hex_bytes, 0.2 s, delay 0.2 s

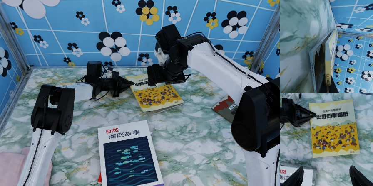R 77 543 563, -21 89 40, 96 11 27, 78. L -38 687 698, 90 28 33, 24 -96 15, 4. Camera 716, 0 73 68, 100 0 0

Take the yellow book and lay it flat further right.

7FB8057FC8008008002A97FD8017FE7F680E801FFF
